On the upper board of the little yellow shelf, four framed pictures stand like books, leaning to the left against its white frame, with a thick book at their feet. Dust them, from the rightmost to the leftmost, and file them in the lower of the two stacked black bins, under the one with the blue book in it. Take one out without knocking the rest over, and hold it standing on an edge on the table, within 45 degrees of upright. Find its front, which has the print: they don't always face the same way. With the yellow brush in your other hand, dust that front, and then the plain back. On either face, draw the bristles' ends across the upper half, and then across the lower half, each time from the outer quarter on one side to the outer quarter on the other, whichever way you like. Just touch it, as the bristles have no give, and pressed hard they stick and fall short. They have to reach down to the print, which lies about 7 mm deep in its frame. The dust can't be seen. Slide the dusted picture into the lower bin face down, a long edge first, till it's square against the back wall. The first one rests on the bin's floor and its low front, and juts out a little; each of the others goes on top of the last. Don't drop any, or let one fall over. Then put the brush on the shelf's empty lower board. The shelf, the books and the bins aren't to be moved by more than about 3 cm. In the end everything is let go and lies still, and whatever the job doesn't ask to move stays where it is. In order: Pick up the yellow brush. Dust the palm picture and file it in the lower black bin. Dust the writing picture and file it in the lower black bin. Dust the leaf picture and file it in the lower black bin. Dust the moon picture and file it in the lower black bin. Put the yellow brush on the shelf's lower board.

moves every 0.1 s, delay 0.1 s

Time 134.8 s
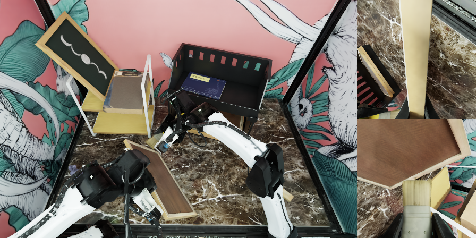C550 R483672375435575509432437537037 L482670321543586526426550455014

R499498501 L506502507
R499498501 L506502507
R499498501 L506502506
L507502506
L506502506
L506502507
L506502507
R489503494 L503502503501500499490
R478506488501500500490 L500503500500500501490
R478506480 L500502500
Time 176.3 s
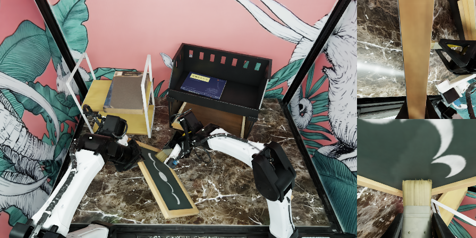C550 R491696371435576511431437535037 L468672348543586527574449544014

R523504454 L499499504
R523505454 L499499504
R523505454 L499499504
R524505453 L499498504
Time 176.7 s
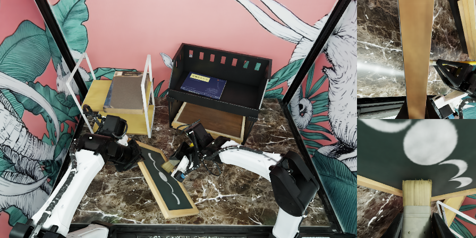C550 R499696359435575512432436535037 L468672348543586527574449544014

R525506452 L499498504
R526507452497500500490 L499498504
R526508453497500500490 L499498504
R527509453496500499490 L499498504
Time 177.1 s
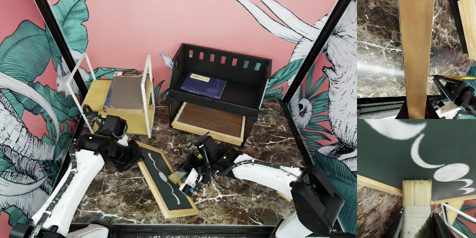C550 R506696347435575513432435534037 L468672348543586527574449544014

R527510453496500499490 L499498504
R527511454496500499490 L499498504
R528512455495500498490 L499498504
R525509465495500498490 L499498504
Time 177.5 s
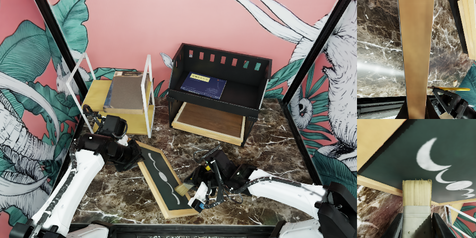C550 R513696335434574513433434533037 L468672348543586527574449544014

R523507475495500498490 L499498504
R523500490495501497490 L499498504
R522494500496502498490 L499498504
R520489506498501498490 L499498504
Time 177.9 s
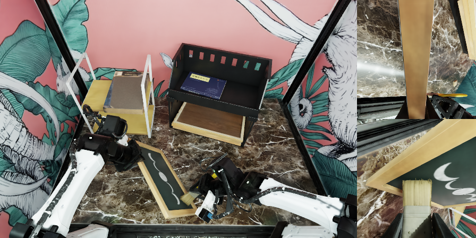C550 R519696328435575510431436534037 L468672348543586527574449544014

R514487507 L499498504
R509484504 L499498504
R508486501 L499498504
R508486501 L499498504
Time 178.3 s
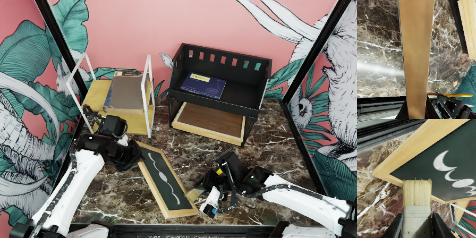C550 R522693330436576509431437535037 L468672348543586527574449544014

R508486501 L499498504
R507487502 L499498504
R507487502 L499498504
R507488502 L499498504
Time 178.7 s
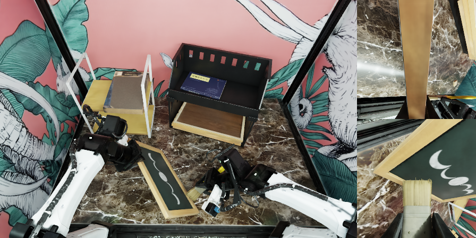C550 R523690330436576509430438535037 L468672348543586527574449544014

R506490501 L499498504
R505493501 L499498504
R504495500 L499498504
R504495501 L499498504
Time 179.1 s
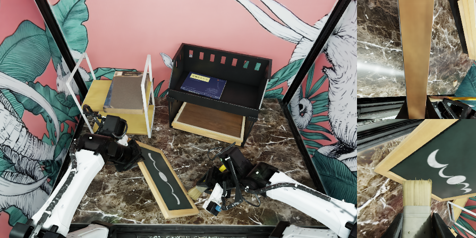C550 R524689331436577508430438535037 L468672348543586527574449544014

R503495502 L499498504
R503495502 L499498504
R502495502 L499498504
R501496501 L499498504
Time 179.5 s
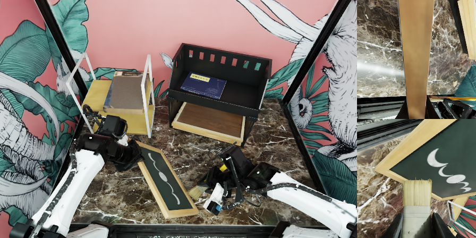C550 R525688331436576509430437535037 L468672348543586527574449544014

L499498504
L499498504
L499498504
L499498504
L499498504
R506497503500502500490 L499489504
R512495507500503500490 L499479503
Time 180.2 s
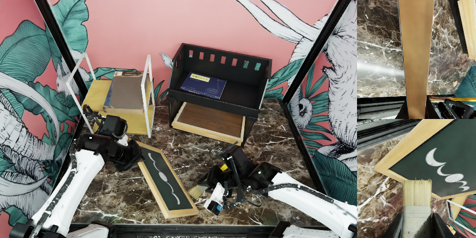C550 R525687331436576509431437535037 L468672348543586527574449544014

R519491511499505500490 L499465503
R523489512499506499490 L499454502502498500490
R526489511498506499490 L501445496503496499490
R527490509498506498490 L504438493506495497490
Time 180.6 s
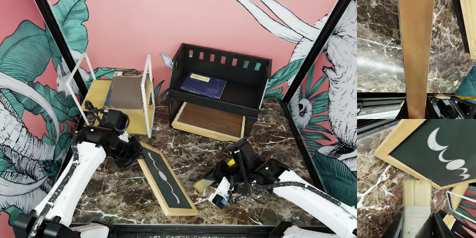C550 R531684336436575515434436540037 L468669349541589521576454546014

R528491509497506498490 L508436491507494494490
R527492508496506498490 L509439488507493493490
R526492507495506498490 L511442486507492491490
R525493506495506498490 L513444485508491490490
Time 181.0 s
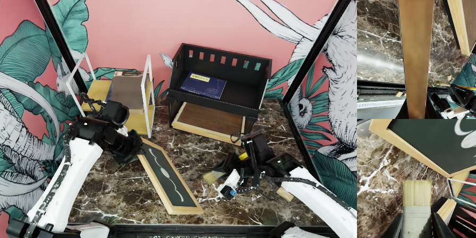C550 R540679341438576520438437547037 L471656346542588522574452548014

R523494505495506498490 L514443484509491488490
R522495504494506499490 L514441484511492487490
R521496503494506499490 L514440486514493486490
R519497503494506499490 L513441487516495486490
